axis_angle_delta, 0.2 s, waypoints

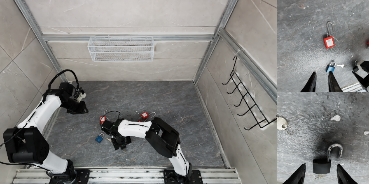R 174 36 27, 1 2 -100, 46 -89 -1, 51. L 325 268 166, 21 -29 -93, -10 -96 27, 23. Camera -120 -65 880, 65 0 -76, 0 -100 0

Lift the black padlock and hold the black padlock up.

right position: -0.4 -0.3 -1.3; rotation: -0.72 0.45 0.54 1.6; gripper: 5.2
left position: 0.0 0.0 0.0; rotation: -0.48 -0.31 -0.82 0.5; gripper: 2.3
